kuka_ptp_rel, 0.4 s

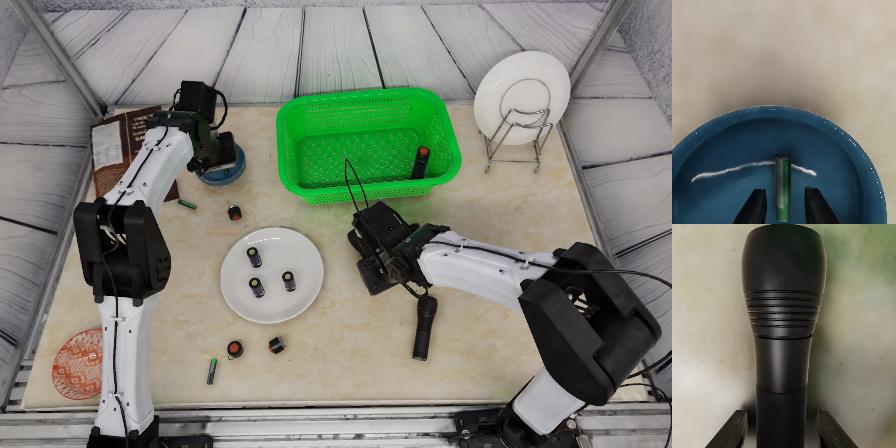R joints 35 100 55 -27 4 12, 300 -109 15, 30 12 -94, 38 -92 0, 42. L joints -10 146 131 -51 0 -17, 587 207 39, 42 -7 -90, 9 -99 11, 21. Camera -24 -5 800, 49 -3 -87, -8 -100 -1

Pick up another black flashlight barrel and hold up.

R: PTP_REL {A1 0.01, A2 0.15, A3 0.25, A4 -0.20, A5 -0.01, A6 0.08}
R: GRIP(33.5)
L: PTP_REL {A1 -0.02, A2 -1.37, A3 -0.80, A4 0.51, A5 -0.14, A6 -0.24}
L: GRIP(21.6)
